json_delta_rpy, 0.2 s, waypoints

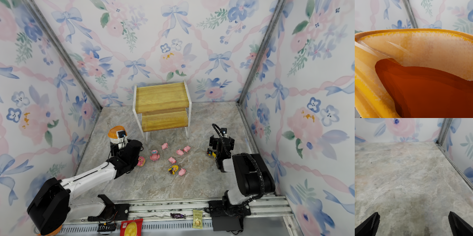R 375 -334 74, 88 -23 -41, -22 -97 7, 92. L 313 273 179, 76 61 -23, 52 -77 -36, 67. Camera -100 -71 892, 62 1 -78, -3 -100 -3

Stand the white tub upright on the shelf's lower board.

{"right": {"position": {"x": 0.0, "y": 0.0, "z": 0.1}}, "left": {"position": {"x": -17.9, "y": -32.1, "z": 18.3}, "rotation": {"roll": -1.4, "pitch": -4.9, "yaw": -4.2}, "grip": 0.66}}
